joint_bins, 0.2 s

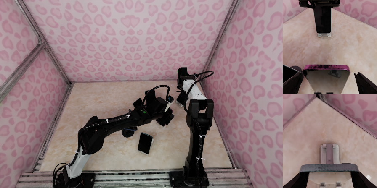R joints -2 126 111 -48 26 42, 531 -392 121, 39 -45 -80, -76 -65 -1, 72. L joints -58 127 106 -16 -6 -3, 345 -216 145, 50 -61 -61, -78 -63 -2, 90. Camera -120 -64 882, 64 1 -77, -1 -100 -2

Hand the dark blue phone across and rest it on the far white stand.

128 128 125 129 130 128 171 127 130 130 127 127 128 255
